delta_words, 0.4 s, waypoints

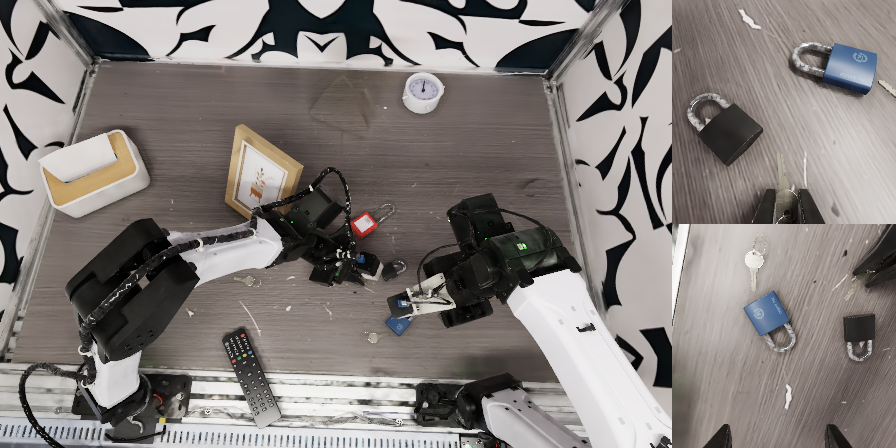R 180 654 102, -17 98 -4, -29 -1 96, 54. L 58 764 159, 70 64 -31, -40 0 -92, 15. Camera 777, 1 94 34, 100 -1 0

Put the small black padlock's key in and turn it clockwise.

R right 0 open 1 L left 10 up 49 away 1 tipnear 4 ccw 7 tipleft 1 close 15
